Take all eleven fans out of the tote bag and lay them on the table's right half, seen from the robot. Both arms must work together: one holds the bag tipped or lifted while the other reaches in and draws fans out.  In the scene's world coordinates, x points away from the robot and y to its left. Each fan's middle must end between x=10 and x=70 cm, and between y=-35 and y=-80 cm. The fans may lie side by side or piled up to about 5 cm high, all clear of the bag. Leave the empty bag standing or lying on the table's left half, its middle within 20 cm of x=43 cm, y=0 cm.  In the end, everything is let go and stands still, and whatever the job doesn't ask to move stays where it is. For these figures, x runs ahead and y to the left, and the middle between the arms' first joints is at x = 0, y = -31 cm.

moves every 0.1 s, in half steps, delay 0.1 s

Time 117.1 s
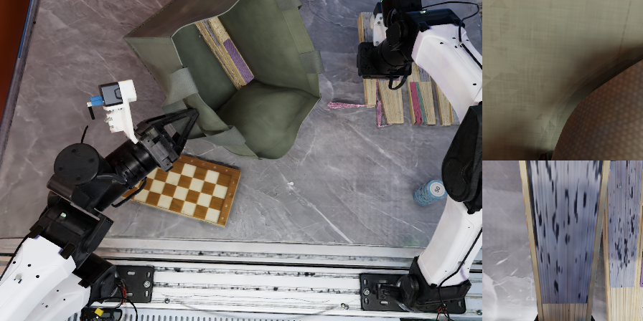C572 R572687363496596528600504500024 L484638316572503569545422456018

R513580464474504494490
R511572468477504493490
R509550476482502496490
R506524483490502498490
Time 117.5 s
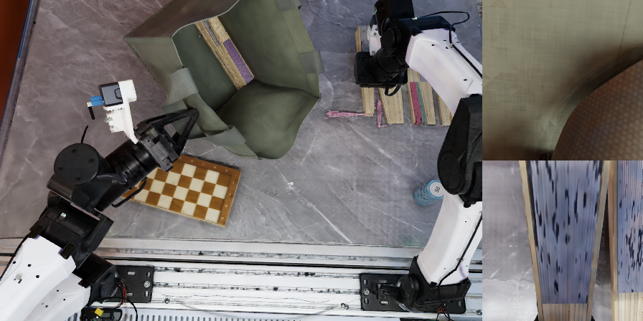C572 R573697360499598519600502499024 L484638316572503569545422456018

R502502492
R502496496
R499496497
hold
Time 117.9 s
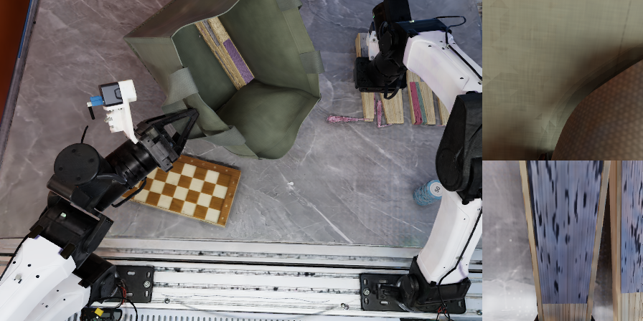C572 R573697359499598518600501498024 L484638316572503569545422456018

hold
hold
R499496502
R499496502
R499496502
R499496502
R499496502
R499496502
R499496502
hold
R499496502
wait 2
R499496502502500501514
R499498502502500501511
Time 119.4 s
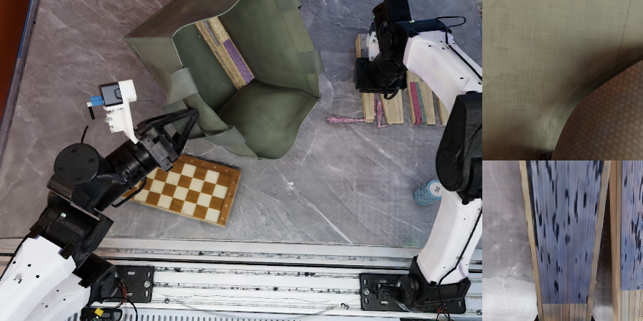C572 R573698358499599517600501498029 L484638316572503569545422456018

R499496502502500501510
hold
hold
hold
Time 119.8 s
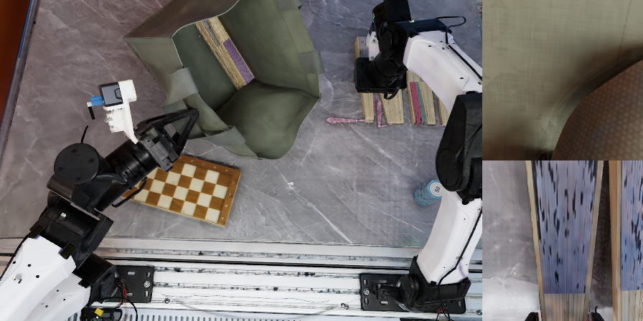C572 R573697359499598518600501498034 L484638316572503569545422456018

R495452496
R491410487
R488372474507494499500
R485352466515490501500
R479358446522482501500
